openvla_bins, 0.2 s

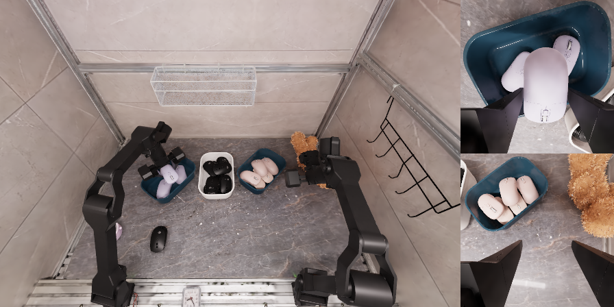R 279 94 719, -5 21 98, 99 -9 7, 65. L -276 81 827, 1 59 81, 79 -50 35, 52. Camera 803, 0 -65 -76

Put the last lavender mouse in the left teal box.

128 128 128 128 128 128 197 126 127 129 127 125 127 122
